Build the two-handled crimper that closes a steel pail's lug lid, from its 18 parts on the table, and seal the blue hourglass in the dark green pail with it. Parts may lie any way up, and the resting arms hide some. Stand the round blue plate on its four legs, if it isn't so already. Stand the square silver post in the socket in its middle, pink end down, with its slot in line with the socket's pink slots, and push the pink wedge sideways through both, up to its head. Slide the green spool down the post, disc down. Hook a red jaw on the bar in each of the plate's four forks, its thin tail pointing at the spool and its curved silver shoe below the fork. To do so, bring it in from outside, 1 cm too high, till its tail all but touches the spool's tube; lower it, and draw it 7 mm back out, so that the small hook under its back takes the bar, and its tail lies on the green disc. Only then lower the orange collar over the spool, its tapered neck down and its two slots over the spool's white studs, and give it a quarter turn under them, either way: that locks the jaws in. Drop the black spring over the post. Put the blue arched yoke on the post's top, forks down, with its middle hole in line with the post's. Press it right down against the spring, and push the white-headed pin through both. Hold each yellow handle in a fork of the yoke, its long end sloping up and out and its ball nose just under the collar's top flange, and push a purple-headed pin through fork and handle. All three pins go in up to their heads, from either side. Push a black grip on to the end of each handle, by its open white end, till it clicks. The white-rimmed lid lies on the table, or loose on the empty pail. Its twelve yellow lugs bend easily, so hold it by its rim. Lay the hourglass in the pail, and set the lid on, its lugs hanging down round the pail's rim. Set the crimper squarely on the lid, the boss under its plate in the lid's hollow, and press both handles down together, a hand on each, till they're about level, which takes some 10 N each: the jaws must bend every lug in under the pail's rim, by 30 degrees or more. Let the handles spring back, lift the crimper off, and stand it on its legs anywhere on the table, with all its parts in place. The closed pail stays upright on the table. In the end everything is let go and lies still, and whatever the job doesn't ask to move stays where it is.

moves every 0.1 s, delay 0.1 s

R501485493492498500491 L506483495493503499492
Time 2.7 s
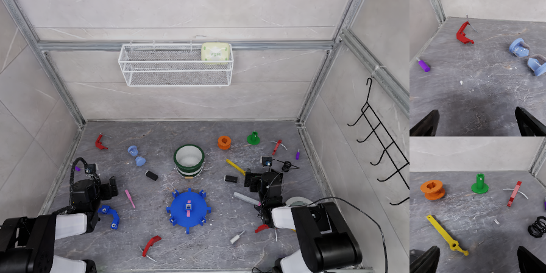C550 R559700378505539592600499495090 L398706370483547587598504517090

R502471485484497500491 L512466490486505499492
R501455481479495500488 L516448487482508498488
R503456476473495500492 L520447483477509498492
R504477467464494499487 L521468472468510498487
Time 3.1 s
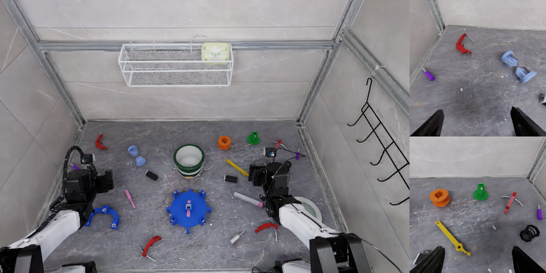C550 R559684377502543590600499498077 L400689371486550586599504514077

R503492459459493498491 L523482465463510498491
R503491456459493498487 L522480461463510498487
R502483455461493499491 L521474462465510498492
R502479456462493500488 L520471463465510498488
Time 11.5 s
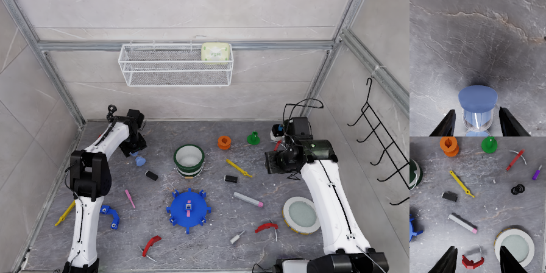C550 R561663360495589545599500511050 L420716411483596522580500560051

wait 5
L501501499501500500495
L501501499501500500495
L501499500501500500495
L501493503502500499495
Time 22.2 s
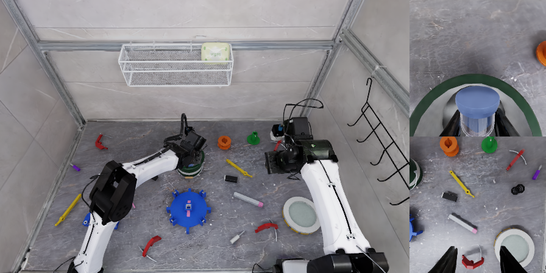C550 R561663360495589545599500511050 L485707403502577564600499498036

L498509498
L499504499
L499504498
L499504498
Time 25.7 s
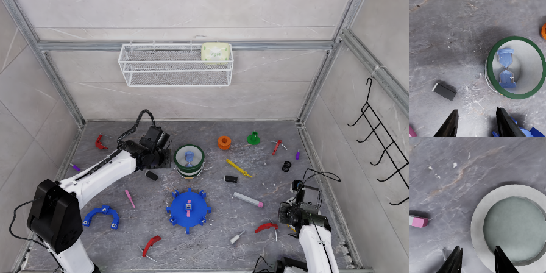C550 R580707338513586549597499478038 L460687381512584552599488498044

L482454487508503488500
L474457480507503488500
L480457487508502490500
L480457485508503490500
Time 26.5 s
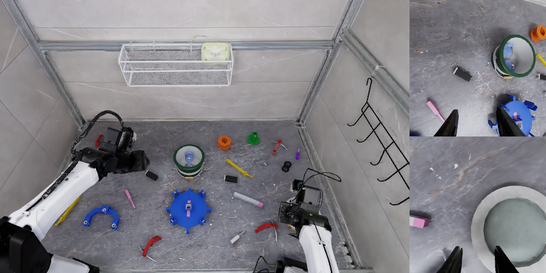C550 R580707338512586550598499478038 L442676371524582553596473498044

L480465478506505491500
L475465475505504490500
L480465480506503492500
L487467481506505492500
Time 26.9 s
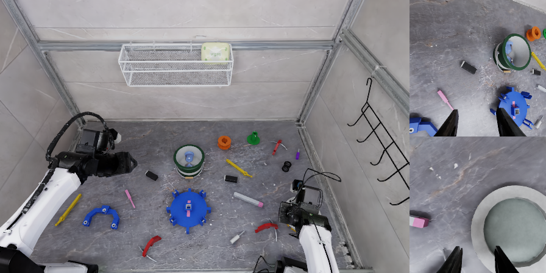C550 R580707338512586550598499478038 L433672365530580552594466499044

L490471482506505493500
L488471484507504494500
L491470486508504495500
L494471488508504495500
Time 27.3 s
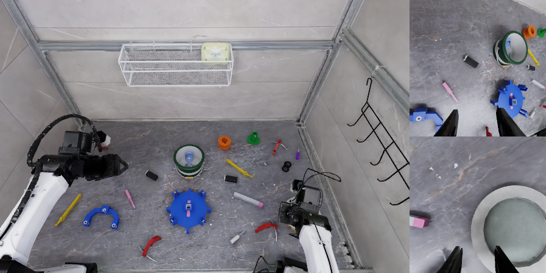C550 R580707338512586550598499478038 L428670360535580550592461499044

L496472490508504496500
L497472492509503496500
L497470493510503497500
L497469494510503497500
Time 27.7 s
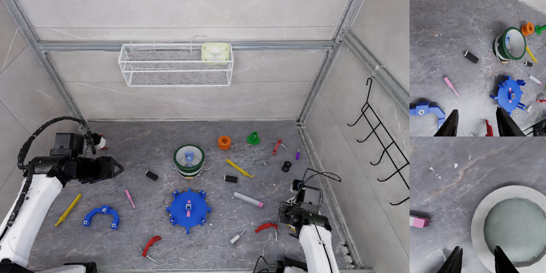C550 R580707338512586550598499478038 L426669357537580548591458498044

L496469494510503497500
L498470496510502498500
L500469498511502498500
L502469500512502499500
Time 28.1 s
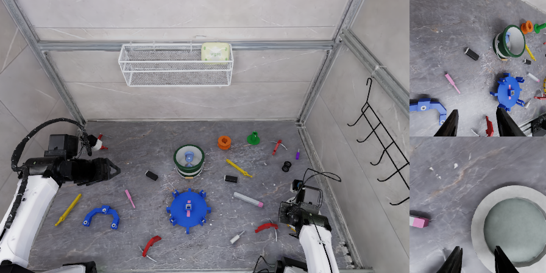C550 R580707338512586550598499478038 L424669355540579546590456498044

L502468501512502499500
L501469501512501499500
L501469502512501499500
L501473502510501500500
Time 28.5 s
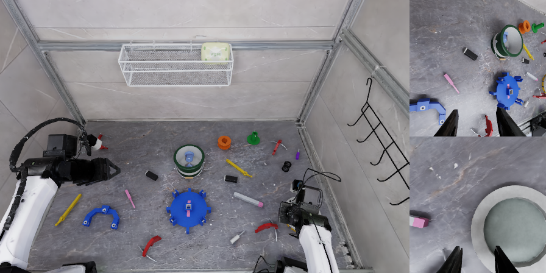C550 R580707338512586550598499478038 L424667355541578548590456496044

L501483502507501500500
L501495502
L500502502
L500502502
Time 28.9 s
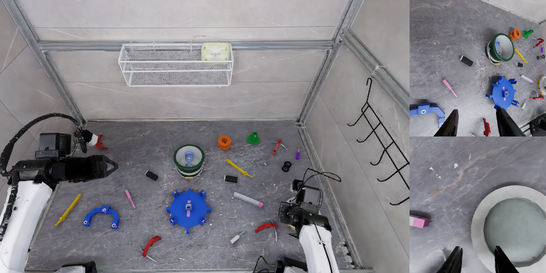C550 R580707338512586550598499478038 L425661355541574553589456492044

L500502502
L500502501
L500503501
L500503500
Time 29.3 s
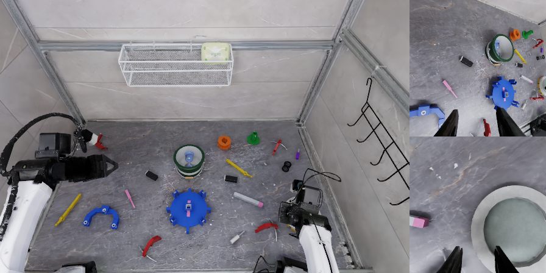C550 R580707338512586550598499478038 L425661355541573554589456492044

L500503500
L500504500
L500503500
L500503500
L500502500
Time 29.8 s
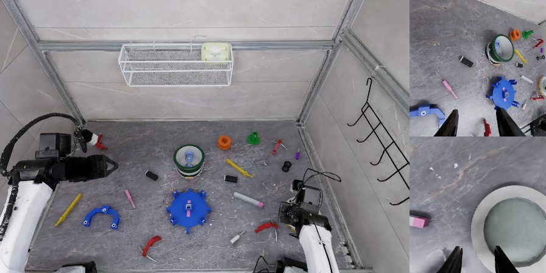C550 R580707338512586550598499478038 L425661355541573554589456492044

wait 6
R500507504
R501513506
R502515509
R502513510
R502508511
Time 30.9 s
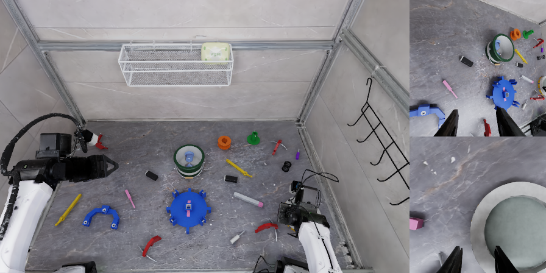C550 R580712338511588547598499478038 L425661356541574554589456492044

R502504512504500499500
R502504511504500499500
R502506509503500499500
R501507508
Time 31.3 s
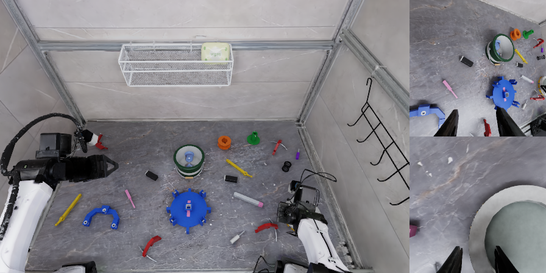C550 R581714340511587547598499478038 L425661356541574554589456492044

R500505508
R500502507
R501500505
R500500503
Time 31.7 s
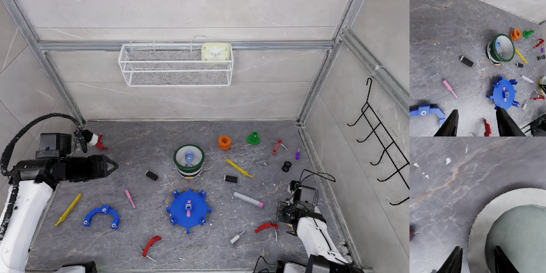C550 R582716342512587548598499478038 L425661356541574554589456492044

R500500502
hold
hold
hold
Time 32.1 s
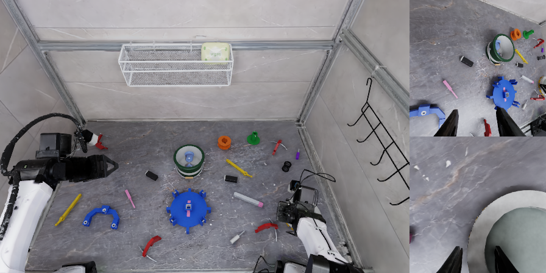C550 R582716342512586549598499478038 L425661356541574554589456492044

hold
hold
R499501500500500501495
R499501500500500501495
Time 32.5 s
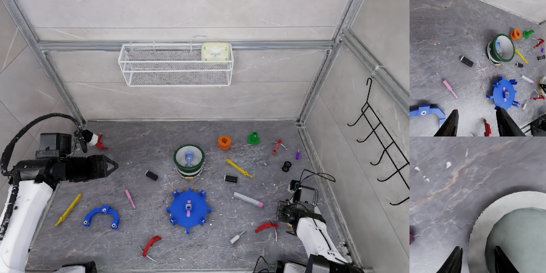C550 R582716342512586550597499478037 L425661356541574554589456492044

R499501500500500500495
R500500500500500500495
R500500500500500500495
R500500499500500500495
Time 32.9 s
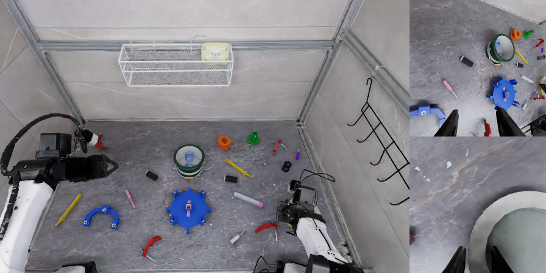C550 R581716343512586550597499478030 L425661356541574554589456492044

R500500499500500500495
R500500500500500500495
R500500499500500500495
R500500500500500500495
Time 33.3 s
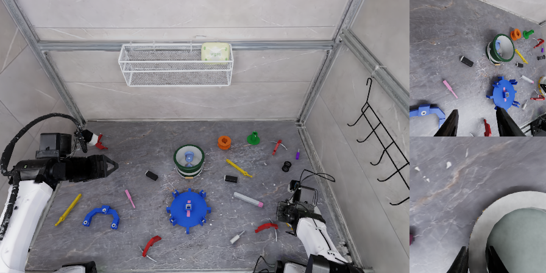C550 R582716343512586550597499478023 L425661356541574554589456492044

R500500499500500500495
R500500499499500500495
R500500499499500500495
R500500499500500500495
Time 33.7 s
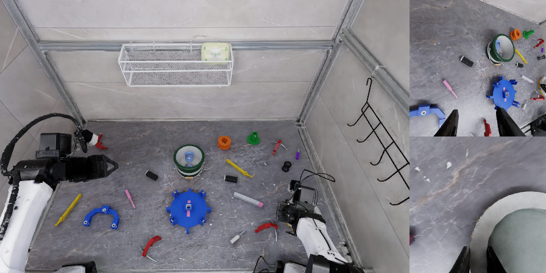C550 R582716343512586550597499478021 L425661356541574554589456492044

R500500499500500500507
hold
hold
hold
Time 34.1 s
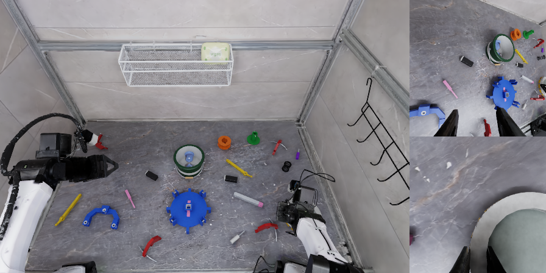C550 R581716343512586550597499478020 L425661356541574554589456492044

R500485499499500500490
R500469499
R490454505500497500490
R481446513501495500490
R468461515500492500490
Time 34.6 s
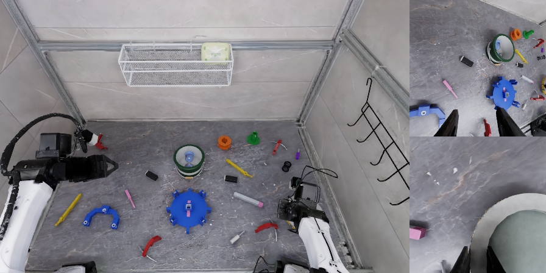C550 R580707343510586550598500480020 L425661356541574554589456492044

R463479513498491500490
R463491512497492500490
R465492516498493499490
R466487522501494499490
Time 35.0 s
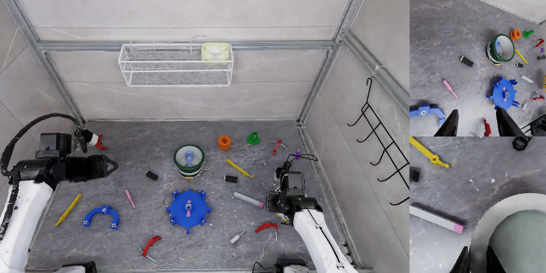C550 R566702346502587548600501494020 L425661356541574554589456492044

R465483526504493499490
R464483527504493500490
R463484528505493500490
R462483530505493500490
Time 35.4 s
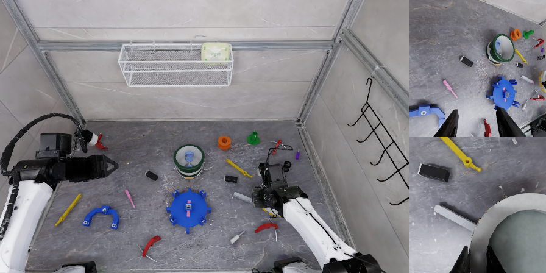C550 R553701350497589546600500506020 L425661356541574554589456492044

R461483531506492500490
R460482532506492500490
R459482531506491501490
R458482531506491501490
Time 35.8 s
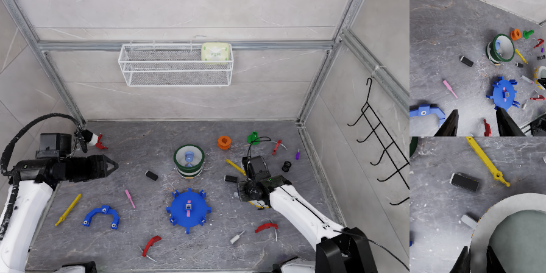C550 R540699356492589545598500518020 L425661356541574554589456492044

R457483531506491501490
R456484530506490501490
R456484530506490501490
R455484529506490502490
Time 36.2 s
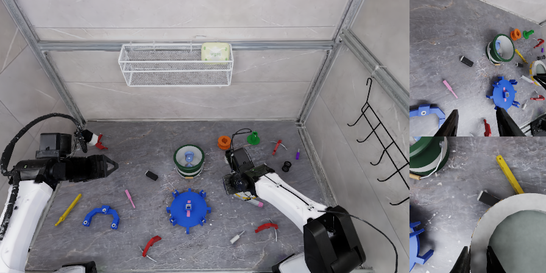C550 R527697362487589544596500529020 L425661356541574554589456492044

R454484529505489502490
R453485528505488501490
R453486527504487501490
R453488524503486501490
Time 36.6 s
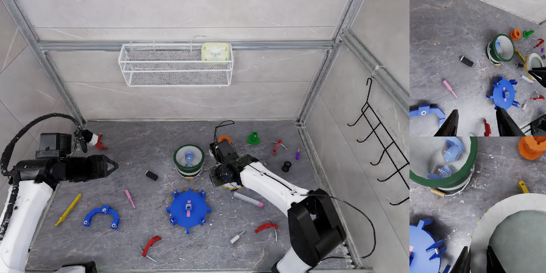C550 R514694369481587545592500538020 L425661356541574554589456492044

R454489522502486501490
R454490521502486500490
R454491520501486500490
R454491520501486500490
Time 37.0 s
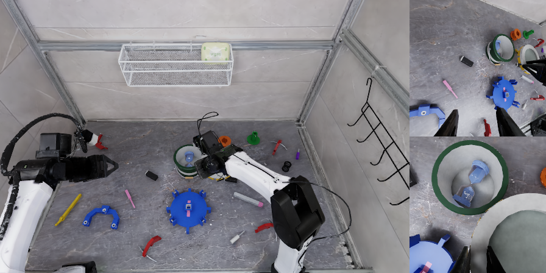C550 R500692376475587543587500549020 L425661356541574554589456492044

R455492518501486500490
R459493516501487500490
R469496511500490500490
R474497509500491500490
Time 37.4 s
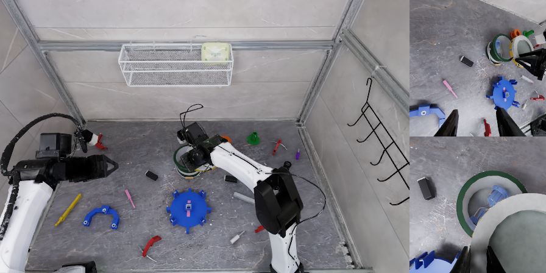C550 R487689382470586541581500559020 L425661356541574554589456492044

R477497508500492499490
R477497509501492500490
R478497507501493500490
R483501505501494500490
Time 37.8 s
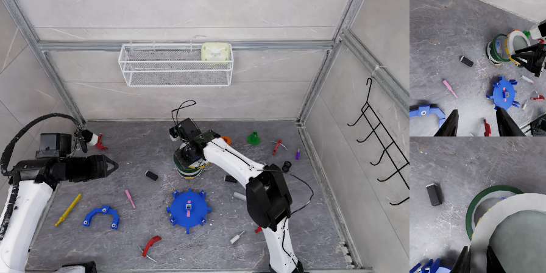C550 R481689385468587538577500564020 L425661356541574554589456492044

R486504505501495500490
R487506505501495500490
R486506506501495501490
R485504506501495501490
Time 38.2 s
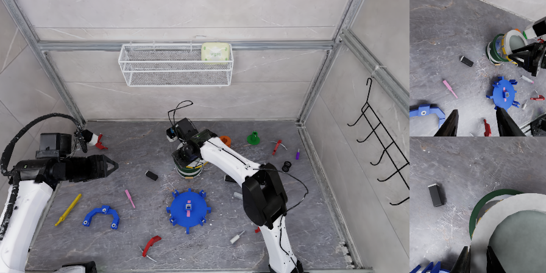C550 R479690385468587537575500566020 L425661356541574554589456492044

R485503506502496501490
R487500505502496501490
R489499504502497502490
R490498505502497502490
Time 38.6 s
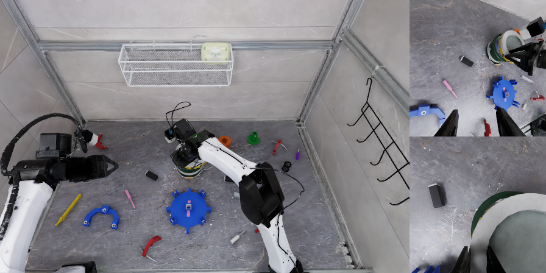C550 R477692385467588536574500567020 L425661356541574554589456492044

R491498505502498502490
R491497505502498502490
R491498505502498501490
R492498505502498501490
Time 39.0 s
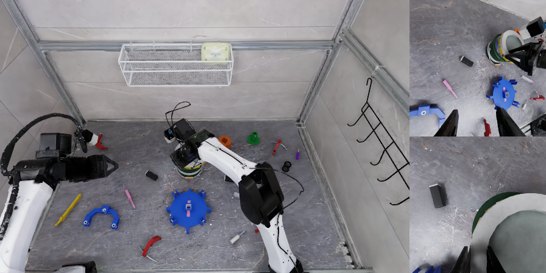C550 R477692386467587535574500568020 L425661356541574554589456492044

R494499503
R497499501
R498499502
R499498502
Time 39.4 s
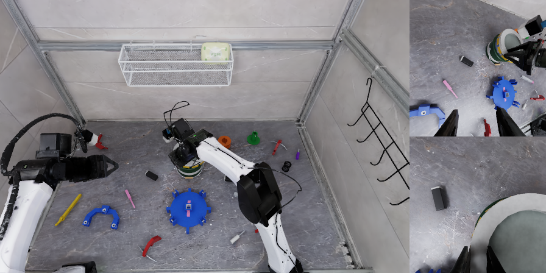C550 R475692386466587536572500569020 L425661356541574554589456492044

R499499502
hold
hold
hold
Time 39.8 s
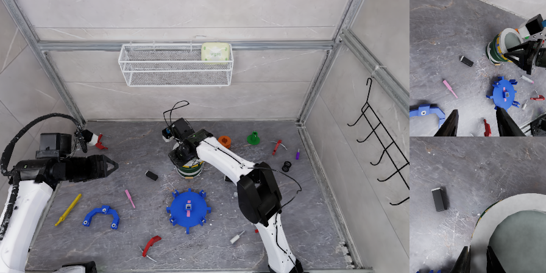C550 R475692387465587536572500569020 L425661356541574554589456492044

hold
R502502503496499505490
R504505507491498509490
R502509505491498509490
R504512504494500506490
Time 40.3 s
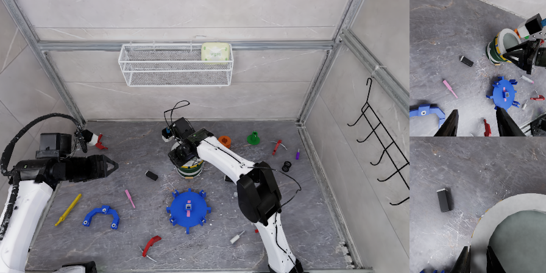C550 R474692387461586532571506570020 L425661356541574554589456492044

R502513498497500501490
R499513494500500499490
R498515493501500497490
R499517493503500495490
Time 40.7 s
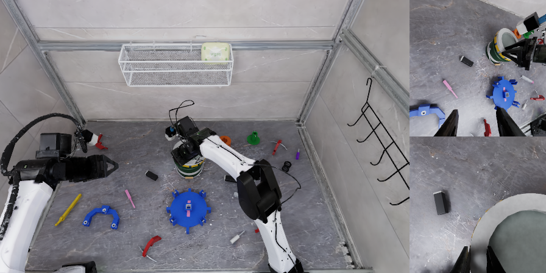C550 R475695389458586531571509570020 L425661356541574554589456492044

R501511496503501496490
R501510497503501497490
R502508499504501497490
R503507499503501497490
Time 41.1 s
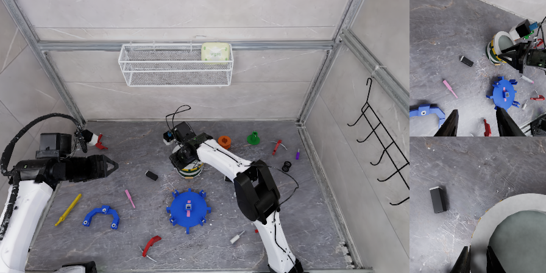C550 R474699387461586532571505570020 L425661356541574554589456492044

R502508498503501497490
R502508498503500497490
R502508498503500497490
R502506498503500498490
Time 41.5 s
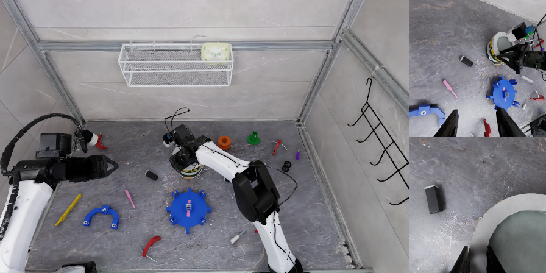C550 R474701387463586535571502570020 L425661356541574554589456492044

R502504498
R502503498
R503502497
R503502497
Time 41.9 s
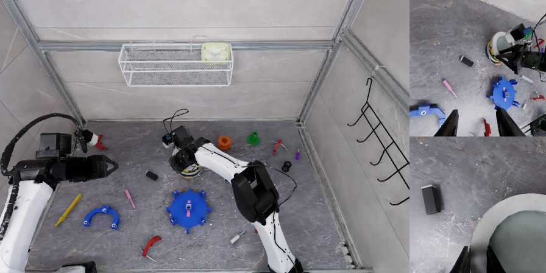C550 R474702388465586537571499570020 L425661356541574554589456492044

R503502497
R503502497
R503503497
R503503497
